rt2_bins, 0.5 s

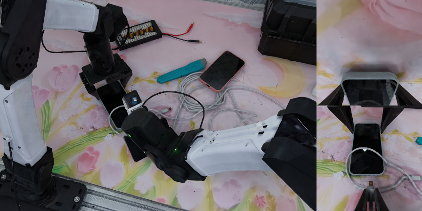R 195 131 45, 54 53 -66, 71 -71 1, 10. L 302 248 19, -9 -6 -99, 70 -71 -2, 73. Camera -126 -15 720, 50 15 -85, 26 -96 -1

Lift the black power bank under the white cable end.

0 131 132 128 130 128 124 255 131 131 137 128 128 128 163
